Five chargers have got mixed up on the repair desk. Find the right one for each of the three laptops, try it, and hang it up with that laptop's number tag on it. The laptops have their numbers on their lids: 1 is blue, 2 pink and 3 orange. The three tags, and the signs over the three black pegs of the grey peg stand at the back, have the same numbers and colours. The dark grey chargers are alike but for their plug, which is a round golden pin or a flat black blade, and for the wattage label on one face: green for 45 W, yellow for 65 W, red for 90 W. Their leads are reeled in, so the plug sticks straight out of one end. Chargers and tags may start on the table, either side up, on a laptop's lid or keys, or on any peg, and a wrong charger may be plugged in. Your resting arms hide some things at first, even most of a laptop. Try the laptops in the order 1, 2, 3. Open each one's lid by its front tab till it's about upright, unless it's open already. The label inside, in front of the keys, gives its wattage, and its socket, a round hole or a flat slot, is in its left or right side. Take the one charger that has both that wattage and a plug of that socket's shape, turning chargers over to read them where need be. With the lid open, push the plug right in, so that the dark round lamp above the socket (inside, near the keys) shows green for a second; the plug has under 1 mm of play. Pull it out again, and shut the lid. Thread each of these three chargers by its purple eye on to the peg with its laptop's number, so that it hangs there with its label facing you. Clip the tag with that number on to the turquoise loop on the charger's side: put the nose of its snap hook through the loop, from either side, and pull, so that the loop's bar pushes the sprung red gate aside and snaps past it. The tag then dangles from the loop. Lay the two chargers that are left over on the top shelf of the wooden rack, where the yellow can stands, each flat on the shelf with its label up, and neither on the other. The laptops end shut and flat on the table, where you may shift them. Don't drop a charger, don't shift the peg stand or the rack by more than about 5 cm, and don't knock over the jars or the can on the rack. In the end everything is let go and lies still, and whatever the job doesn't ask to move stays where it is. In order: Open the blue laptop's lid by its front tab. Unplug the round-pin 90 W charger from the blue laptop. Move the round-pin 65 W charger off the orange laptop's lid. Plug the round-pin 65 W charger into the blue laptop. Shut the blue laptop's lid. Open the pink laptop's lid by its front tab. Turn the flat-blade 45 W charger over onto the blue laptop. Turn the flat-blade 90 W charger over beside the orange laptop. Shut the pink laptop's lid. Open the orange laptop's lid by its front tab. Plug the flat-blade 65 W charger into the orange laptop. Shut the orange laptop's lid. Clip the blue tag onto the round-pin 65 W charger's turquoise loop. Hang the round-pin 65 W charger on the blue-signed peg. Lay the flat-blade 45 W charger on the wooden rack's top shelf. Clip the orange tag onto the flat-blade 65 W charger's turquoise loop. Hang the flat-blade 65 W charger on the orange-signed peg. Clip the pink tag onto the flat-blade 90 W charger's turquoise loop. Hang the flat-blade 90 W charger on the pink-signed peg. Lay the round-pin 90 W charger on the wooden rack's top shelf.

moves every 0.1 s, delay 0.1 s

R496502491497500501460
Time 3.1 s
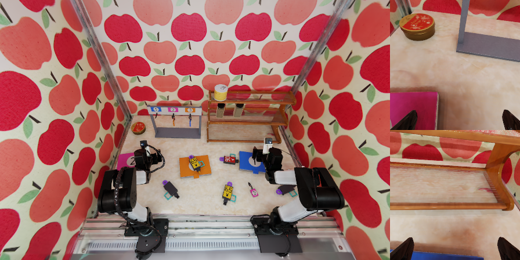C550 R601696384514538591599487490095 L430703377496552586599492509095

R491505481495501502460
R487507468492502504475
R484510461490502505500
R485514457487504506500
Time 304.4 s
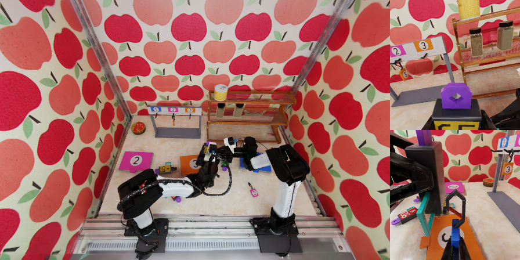C550 R524683367400504506506505600007 L513664363507509599598519492044

L502491501502500497490
L501494501
L501495500
L501496500
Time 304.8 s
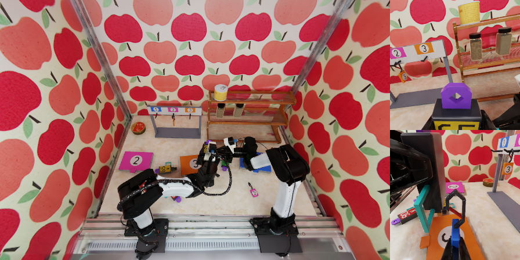C550 R524683367400504506506505600007 L513663363507507599598517492044

L500497500
hold
hold
hold
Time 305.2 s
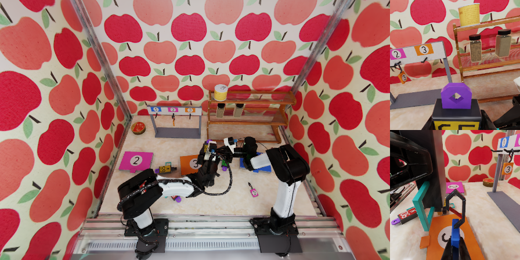C550 R524683367400504506506505600007 L514662364507507599598516492044

R502500499
R504500498501499501494
R505499494
R506498492502499501494
R505498492
R503495493503498501494
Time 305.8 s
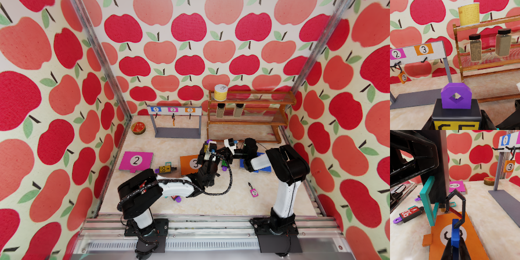C550 R524684365400504505506506600007 L514662364507507599598517492044

R501492492504498502494
R500491492504498502494
R501491492504498502494
R500490492504499502494
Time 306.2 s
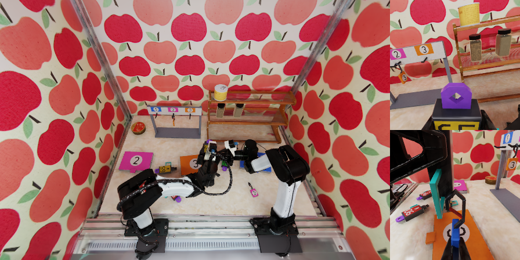C550 R525685364400504505505506600007 L513662364507507599598516492044

R500490492504499501494
R500490493504499501494
R499489494504498501494
R499489494504497502494
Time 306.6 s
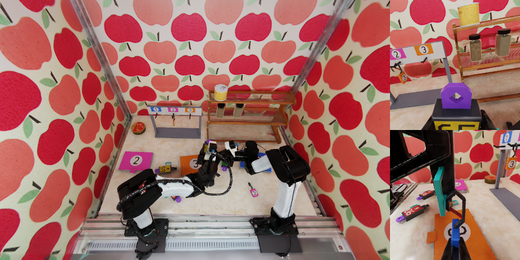C550 R525685363400504506507506600007 L514662363507507599598517491044

R499490494504497502494
R499490494504497501494
R499490494504497501494
R499491495504497501494
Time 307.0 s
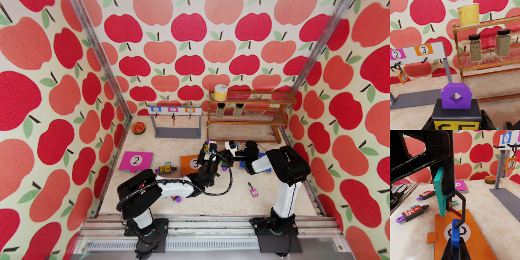C550 R525685363400504507507506600007 L514662363508507599598516491044

R499494495503497501494
hold
R501503503
R502503504
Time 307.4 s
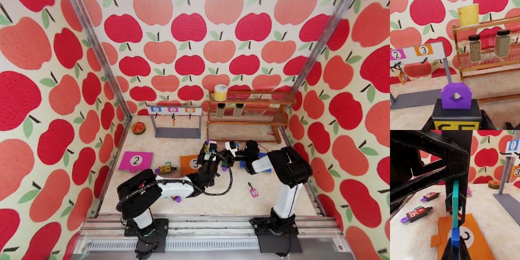C550 R524682361400502502503502600007 L514662363508507599598516491044

R502503503
R501503503
R501503503
R501503503
R501503503 L500502501
R500503502 L500502501
R500503502
R501504502
R502505503
R502506502500500499494 L501502500
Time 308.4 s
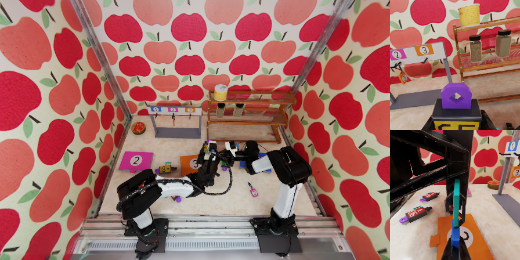C550 R524682361400502503503502600007 L513662364507507599598516492044

R502507502
R501507502
R501509502
R501506501
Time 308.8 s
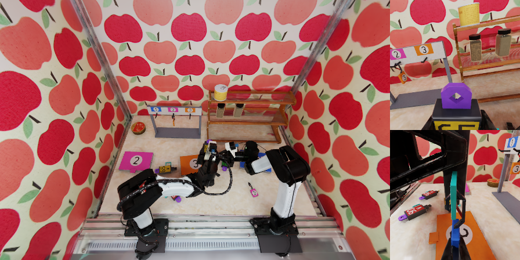C550 R525685361400503503503503600007 L514662364507507599598517492045

R502504501
R502503501
R502503501
R502504501
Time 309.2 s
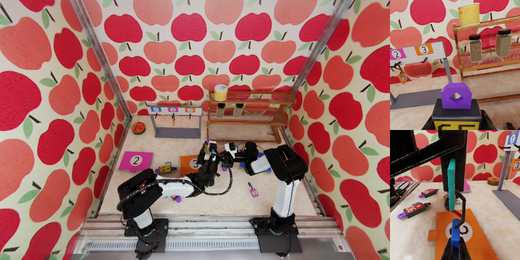C550 R525687362400503503503502600007 L514662364507507599598516492045

R502504501
R502503501
R502502502
R502502502
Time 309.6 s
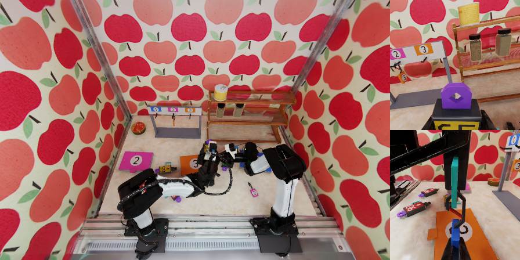C550 R525687361400502503503501600007 L514663364507507599598517492045

R502502502
R501502502
R501502502
R500501502
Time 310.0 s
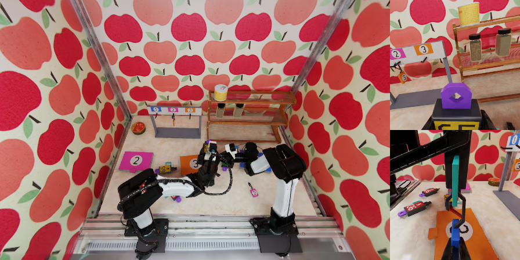C550 R525688361400502502502501600007 L514663364507507599598517492045

R500501502
R500501502
R500501502
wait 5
R500501501499501500516
R500501501499501500516
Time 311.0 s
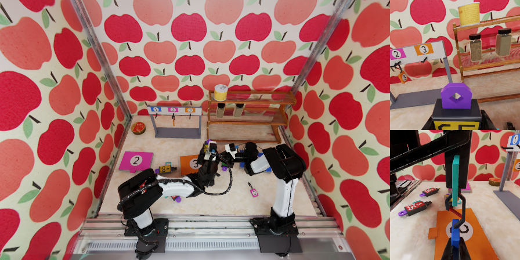C550 R525688361400503502502501600009 L514663364507507599598517492045

R500500501499500500513
R499496498
R498494497503498501500
R498494497503498501500
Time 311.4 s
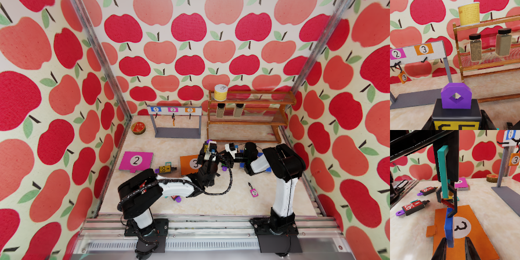C550 R526689363400504504504504600022 L514663364507507599598517492045

R508494496503498501500
R517494496503498501500
R522494496503498501500
R517495494503498501500
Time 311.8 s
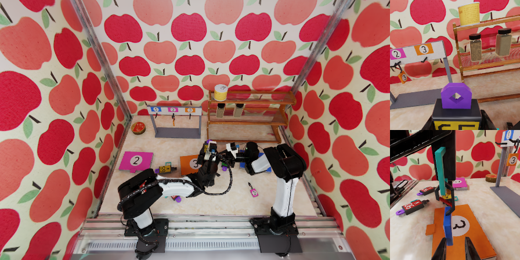C550 R530690364400504506506505600022 L514663364507507599598517492045

R512494490503497501500
R510493489504496501500
R511493490504496501500
R512492492504497501500
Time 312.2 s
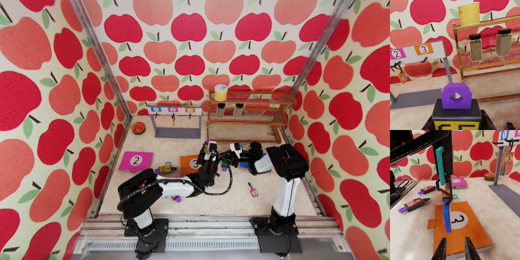C550 R533690364400503505505506600022 L514663364507507599598517492045

R511493492504497500500
R510494491504497500500
R509495491503497500500
R507497491502497500500
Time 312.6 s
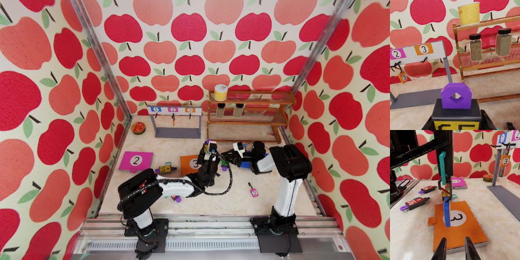C550 R537688364400503505505503600022 L514663364507507599598517492045

R505498491
R502497491
R501497492
R501497492
